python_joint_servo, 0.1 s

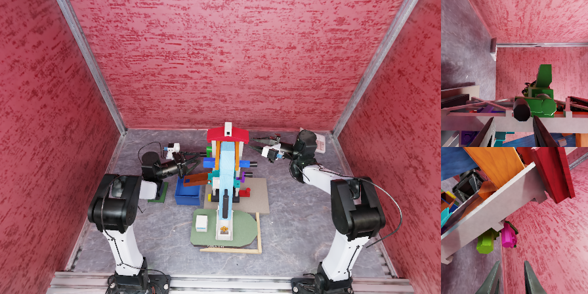R joints 9 107 64 46 -64 -52, 437 -82 263, 29 96 1, 55 -17 82, 25. L joints -3 109 45 62 59 -90, 420 137 181, 46 -89 -2, 2 -1 100, 42. Camera -122 37 898, 65 1 -76, 2 -100 1
right.servo_j([0.152, 1.875, 1.124, 0.800, -1.123, -0.908])
right.gripper.move(0.025)
left.servo_j([-0.057, 1.907, 0.791, 1.084, 1.037, -1.570])
left.gripper.move(0.042)

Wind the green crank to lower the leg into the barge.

right.gripper.move(0.024)
left.servo_j([-0.089, 1.930, 0.834, 1.101, 0.994, -1.584])
left.gripper.move(0.041)
